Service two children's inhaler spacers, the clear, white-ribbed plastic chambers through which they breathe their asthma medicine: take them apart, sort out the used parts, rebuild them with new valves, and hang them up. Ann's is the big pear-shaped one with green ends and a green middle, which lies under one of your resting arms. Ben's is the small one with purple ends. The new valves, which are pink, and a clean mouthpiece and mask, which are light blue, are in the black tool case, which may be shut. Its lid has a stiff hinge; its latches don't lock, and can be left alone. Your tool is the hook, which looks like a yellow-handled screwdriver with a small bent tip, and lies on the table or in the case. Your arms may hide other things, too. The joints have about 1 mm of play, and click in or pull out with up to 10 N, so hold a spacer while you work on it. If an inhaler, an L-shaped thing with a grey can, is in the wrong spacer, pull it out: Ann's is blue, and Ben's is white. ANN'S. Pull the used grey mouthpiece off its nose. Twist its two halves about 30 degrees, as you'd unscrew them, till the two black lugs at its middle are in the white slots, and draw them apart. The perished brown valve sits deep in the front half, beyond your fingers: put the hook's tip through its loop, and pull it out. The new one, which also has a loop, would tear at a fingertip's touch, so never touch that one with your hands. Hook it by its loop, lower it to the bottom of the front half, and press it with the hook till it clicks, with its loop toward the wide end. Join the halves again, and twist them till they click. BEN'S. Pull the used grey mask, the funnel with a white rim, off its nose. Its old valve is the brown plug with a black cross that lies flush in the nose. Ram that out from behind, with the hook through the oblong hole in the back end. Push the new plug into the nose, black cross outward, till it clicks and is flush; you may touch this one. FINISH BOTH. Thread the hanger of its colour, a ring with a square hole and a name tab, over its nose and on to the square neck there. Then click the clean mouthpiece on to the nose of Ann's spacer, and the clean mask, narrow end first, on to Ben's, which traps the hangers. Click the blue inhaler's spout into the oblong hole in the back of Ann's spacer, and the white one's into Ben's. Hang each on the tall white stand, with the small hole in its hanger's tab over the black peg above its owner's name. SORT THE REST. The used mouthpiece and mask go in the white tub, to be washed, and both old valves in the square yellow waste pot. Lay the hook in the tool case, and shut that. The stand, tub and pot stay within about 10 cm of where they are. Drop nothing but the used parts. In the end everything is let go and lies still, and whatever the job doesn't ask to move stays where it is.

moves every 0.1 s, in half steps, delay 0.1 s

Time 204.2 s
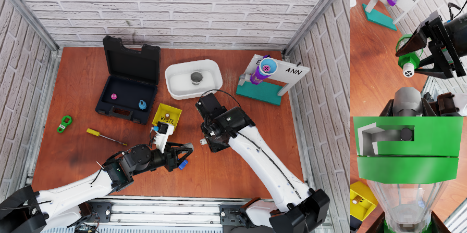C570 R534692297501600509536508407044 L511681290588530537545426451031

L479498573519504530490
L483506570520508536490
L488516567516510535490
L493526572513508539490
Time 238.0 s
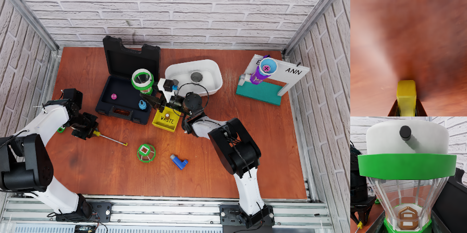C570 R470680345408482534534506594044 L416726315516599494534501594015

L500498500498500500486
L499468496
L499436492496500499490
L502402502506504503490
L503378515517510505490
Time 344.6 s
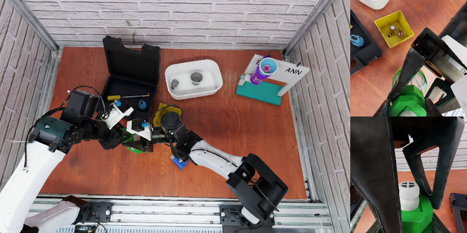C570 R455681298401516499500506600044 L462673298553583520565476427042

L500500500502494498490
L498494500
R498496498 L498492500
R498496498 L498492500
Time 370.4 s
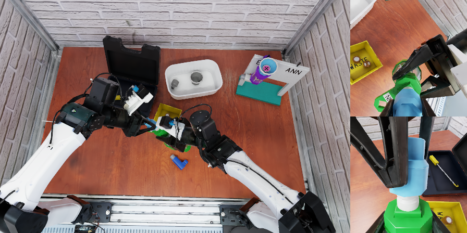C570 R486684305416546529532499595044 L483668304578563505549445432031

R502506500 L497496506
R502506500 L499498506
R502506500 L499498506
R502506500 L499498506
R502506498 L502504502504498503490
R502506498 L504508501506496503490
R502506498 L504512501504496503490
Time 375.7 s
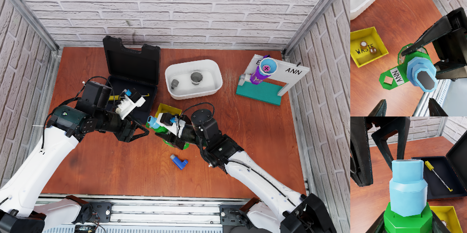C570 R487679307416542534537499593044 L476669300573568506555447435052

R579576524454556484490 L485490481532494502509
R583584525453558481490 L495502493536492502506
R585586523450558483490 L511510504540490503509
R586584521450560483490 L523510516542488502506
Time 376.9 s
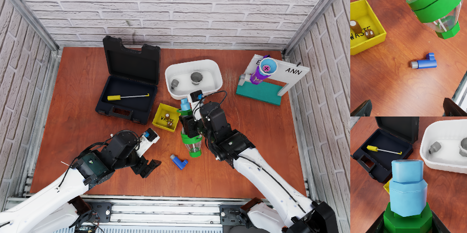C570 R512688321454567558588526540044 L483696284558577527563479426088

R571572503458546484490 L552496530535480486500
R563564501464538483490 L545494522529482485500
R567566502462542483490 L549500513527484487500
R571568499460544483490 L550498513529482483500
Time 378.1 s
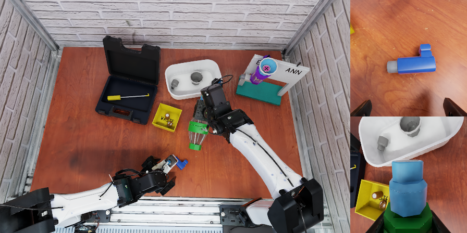C570 R528695330484585551595527485044 L495720273547576544567501425088

R584568483453548479490 L531464522512488476500
R586568485451552481490 L534450526513488474500
R585568477451548481490 L530454526511490475500
R577566467453542479490 L528456523508492477500
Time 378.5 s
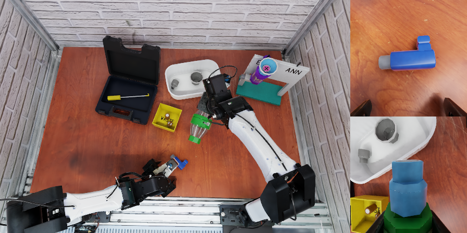C570 R535697335494590544590524464044 L496723272547576546568503426088

R568562461457534480490 L526456523508492477500
R560558462461528481490 L525460519508494479500
R558556462463524481490 L520466516507494483500
R557552464465522481490 L514472511504496487500
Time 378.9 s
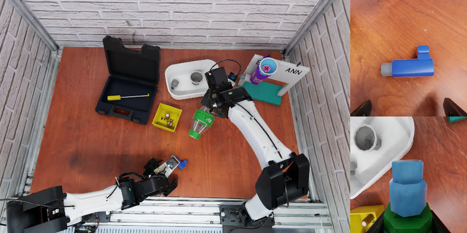C570 R540699337501593536584519449044 L498720274550571549569501428088

R555552465467520482490 L509482508503498492500
R553552465467520482490 L504490503
R551552463466518484490
R546550458468514484490
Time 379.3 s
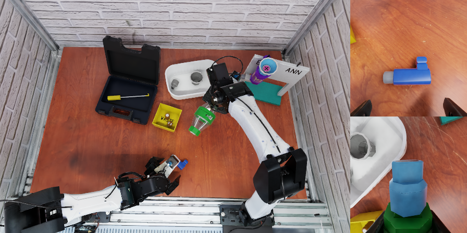C570 R542700339503594534581518443044 L499718275552569551570499429088

R543548453469510482490
R539548450471508483490
R539546452471508483490
R537548454471508483490
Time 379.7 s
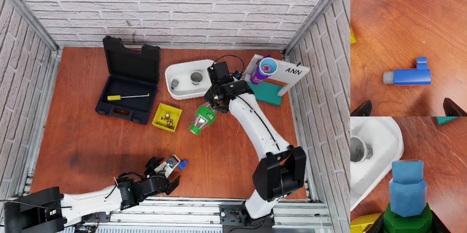C570 R543700339504594532580517442044 L500718275552568551570499429088

R534544455472506485490
R527530460478504488490
R520516469485502493490
R511508475491500496490
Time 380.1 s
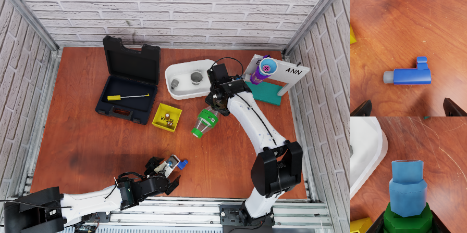C570 R546705336510596524579507438044 L499718275552569551570499429088

R505506483492500499490
R502506488
R501504492
R499502496
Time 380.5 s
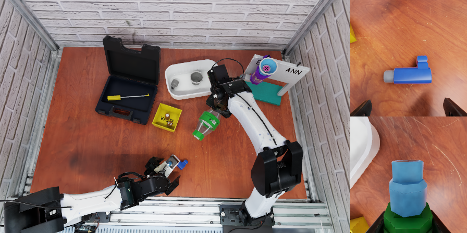C570 R548705333512597521578504438044 L499718275552569550570499429088

hold
hold
hold
L510506510
L519512520501500496500
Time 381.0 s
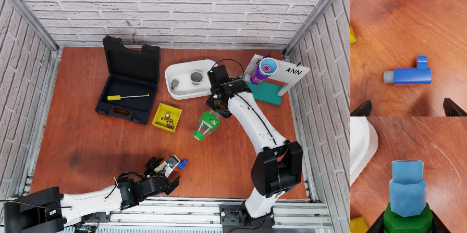C570 R548706333512597520578503438044 L499718275552569551570499429088

L524522525
L525532519
L524530512
L525522509500506498500
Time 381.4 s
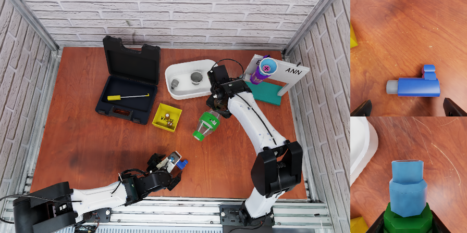C570 R548706333512597520578503438044 L501720279551568552572499431088

L523520508500506498500
L519522506
L517524505
L516524503
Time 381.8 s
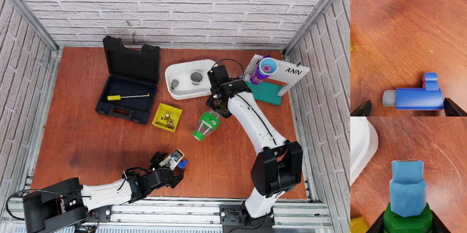C570 R548706333512597520578503438044 L504722281552568552572499430088

L514524502
L510520500
L509516497
L507514495
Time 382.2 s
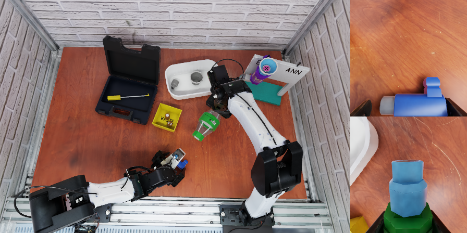C570 R547706333511597520578504438044 L505723282552568552572499430088

L507514495
L505516495
L505516495
L503514494
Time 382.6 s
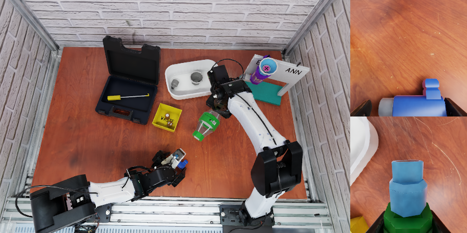C570 R547706333511597520578504438044 L505724282552568552571499430088

L503506496
hold
hold
hold
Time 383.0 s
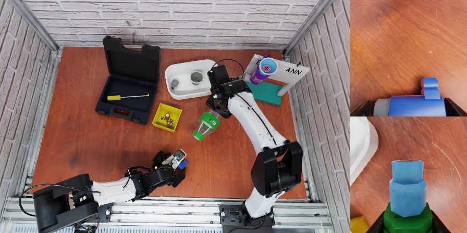C570 R547706333511597520578504438044 L506725282553568551570498429088

hold
hold
L498502500500500502460
L498502500500500502460
L498502500500500502460
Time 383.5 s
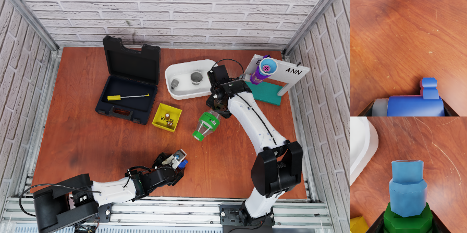C570 R547706333511597520578504438044 L506725282553568551570498429070

L498502500500500502460
L498502500500500502460
L492480497497500506490
L485458493496500509490
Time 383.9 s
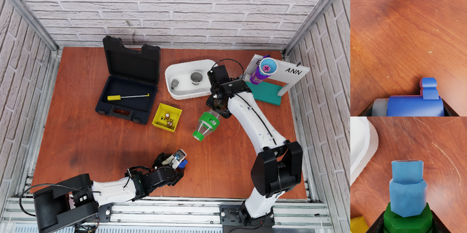C570 R547706333511597520578504438044 L506725282553568551570499429070

L489428506499496508490
L498404522504490503490
L513392553509480497490
L514392580513470498490
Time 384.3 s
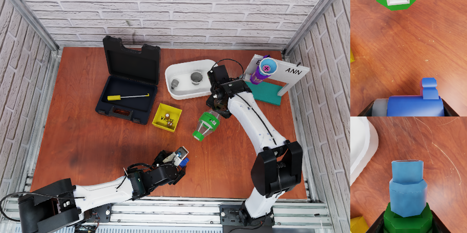C570 R547706333511597520578504438044 L508712284551568552571500430070

L506428570510474500490
L497462548506480501490
L489498525501488506490
L491510517499492508490
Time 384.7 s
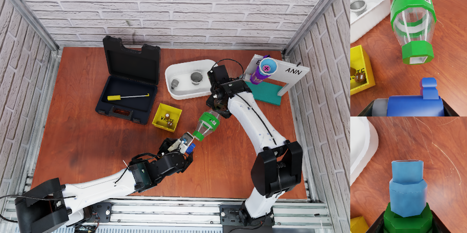C570 R547706333511597520578504438044 L511702293548564559577501436070

L498502520499492504490
L504490523502492500490
L506488523502494498490
L503492517502494498490
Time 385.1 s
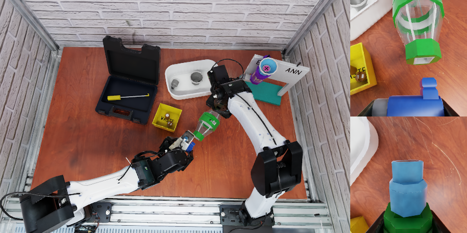C570 R547706333511597520578504438044 L512703295546566559578503437070

L498494512
L497496508
L497494508
L497494508
L497494508
L497494508
L499494506
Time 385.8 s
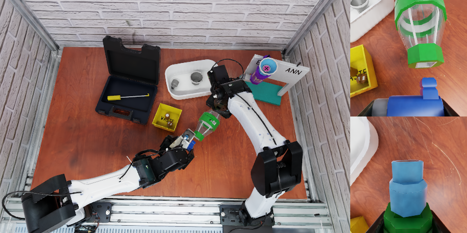C570 R547706333511597520578504438044 L512703296545566560578503438070

L499494504
L502496502
hold
hold
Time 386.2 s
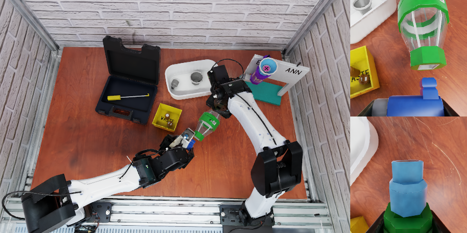C570 R547706333511597520578504438044 L512703297544566561579503439070

hold
L505500505500500498490
L509500508503498496490
L512500512503498494490
L512500510503498492490
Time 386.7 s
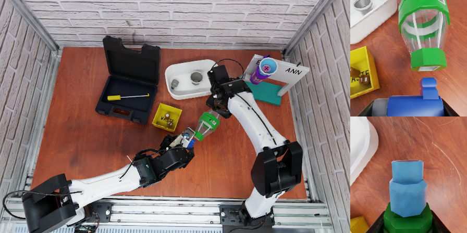C570 R547706333511597520578504438044 L512703297544565561580503439070

L510496510503498492490
L509494506503500494490
L507494505
L506496503
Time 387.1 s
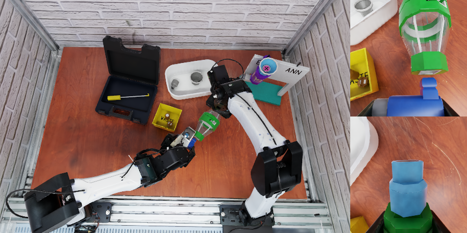C570 R547706333511597520578504438044 L513703298545564562580502440070

L506496503
L506498503
L504500503
hold
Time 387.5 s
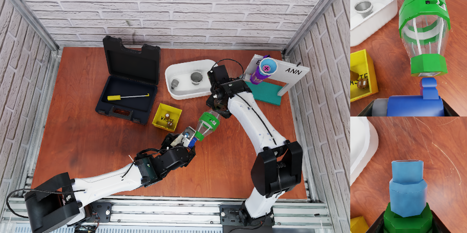C570 R547706333511597520578504438044 L513703298545564563580502440070

hold
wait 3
L504500499
L506500499498500498490
L508500501
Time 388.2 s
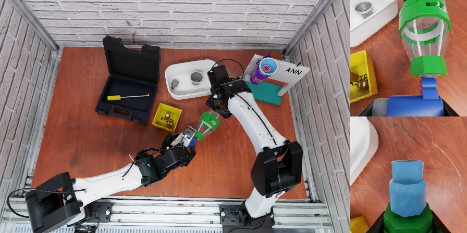C570 R547706333511597520578504438044 L514702299546563563580502440070

L508502503
L509500506
L509500508
L512500512
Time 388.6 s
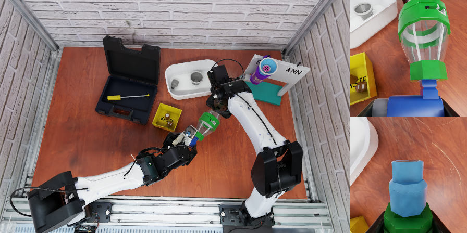C570 R547706333511597520578504438044 L515702300546563563580501440070

L512498512
L514498515
L514496513
L516496513
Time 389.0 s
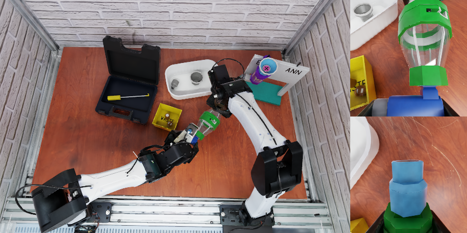C570 R549705334512597521578504437044 L517703302545563563581501441070

R497502495 L516494515
R495502493 L514492515
R493502493 L512492510
R492504490 L509490508
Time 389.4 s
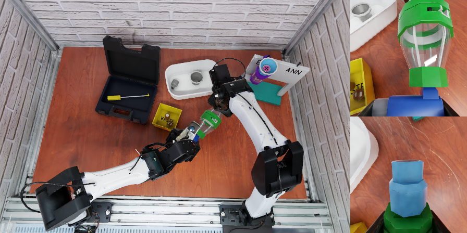C570 R550705335514596523577504437044 L518703303544565562580502441070

R492504488 L509490506
R492504488 L509490508
R492504490 L509490508
R492504490 L509490506
R492504490 L507490505
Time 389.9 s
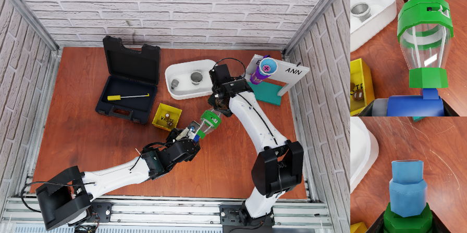C570 R550705335514596523577504437044 L518703303545565562580502440070

R492502490 L507490505
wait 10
L497498495
L494498491
L494498491502500498517
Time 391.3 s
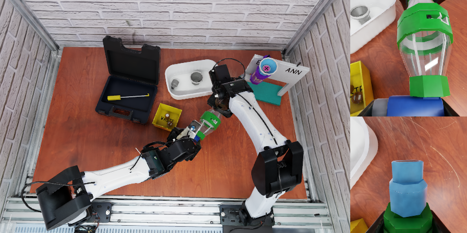C570 R549705334512597521578504437044 L519702304546564562580501440070

L494498491502500500517
L492498490502500500515
L492500490
L492500490
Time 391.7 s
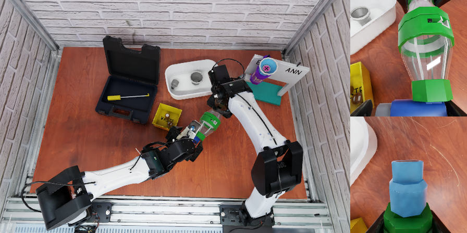C570 R548705333512597520578503438044 L519702304546563562580501440086

L492500490
L475484471499500504500
L458470452497500506500
R505500507 L446458439497500508500
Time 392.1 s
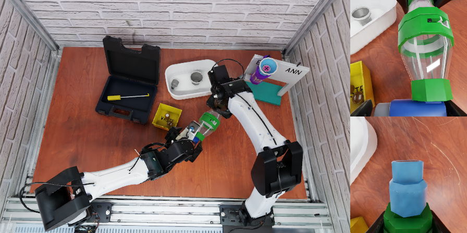C570 R547706332511598519578503438044 L517701303547562563580501440086

R524456502523498486490 L440442428497500508500
R540414495539496475490 L432448417494500511500
R546388490546496470490 L439488432491500517500
R549380501548494472490 L451524457488500520500
